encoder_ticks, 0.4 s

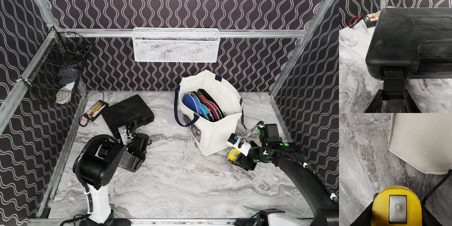R joints 2 68 47 -46 -22 -49, 258 -231 117, 34 39 -86, 82 -57 6, 57. L joints -23 109 35 33 -48 -32, 392 277 29, 75 50 -44, 55 -84 -2, 31. Camera -119 61 888, 62 -1 -78, 0 -100 1
2073,2819,2582,1521,1797,1486,57,1784,3289,2448,2420,1498,1680,31

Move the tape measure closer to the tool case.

2349,2921,2657,1471,1800,1404,40,1747,3428,2381,2793,1397,1795,23
